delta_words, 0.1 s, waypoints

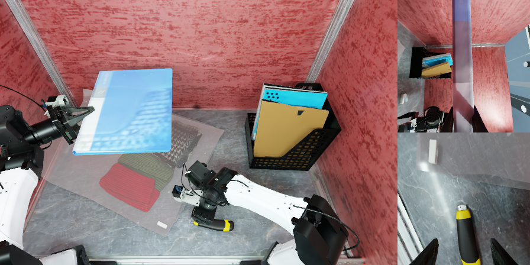R 10 782 296, -26 97 3, 29 5 96, 56. L -299 469 456, 83 -1 56, 0 -100 -2, 20. Camera 872, 0 77 64, 100 -1 0

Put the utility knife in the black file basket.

R left 1 down 8 near 3 tipaway 1 ccw 6 tipright 5 open 1 L close 11
